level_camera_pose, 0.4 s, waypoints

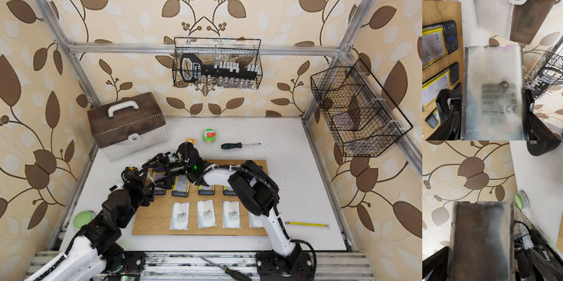R -232 735 399, -97 13 -19, 19 92 -34, 89. L -228 717 377, 25 27 93, -18 -93 32, 71. Camera 894, 1 79 61, 100 -1 0
R442684350403513481519592466089 L443679344525527593482407532071

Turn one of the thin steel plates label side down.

R441682351403512481518593467074 L443679344526527593482407532065
